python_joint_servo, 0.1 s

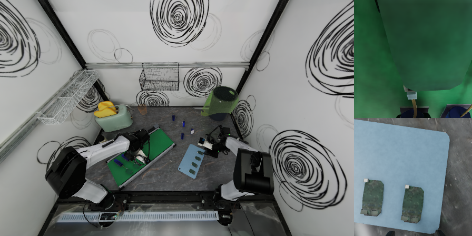R joints -11 91 48 -41 -31 -79, 277 -268 53, 18 48 -86, 94 -34 0, 36. L joints -32 93 56 -55 -21 87, 254 213 64, 17 31 -93, -86 50 1, 19. Camera -55 -71 801, 64 0 -77, 0 -100 0
right.servo_j([-0.191, 1.584, 0.835, -0.722, -0.533, -1.378])
right.gripper.move(0.036)
left.servo_j([-0.564, 1.626, 0.983, -0.959, -0.358, 1.522])
left.gripper.move(0.019)

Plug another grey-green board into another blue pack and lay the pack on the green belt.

right.servo_j([-0.191, 1.584, 0.835, -0.722, -0.536, -1.378])
right.gripper.move(0.037)
left.servo_j([-0.552, 1.635, 0.968, -0.913, -0.352, 1.534])
left.gripper.move(0.032)
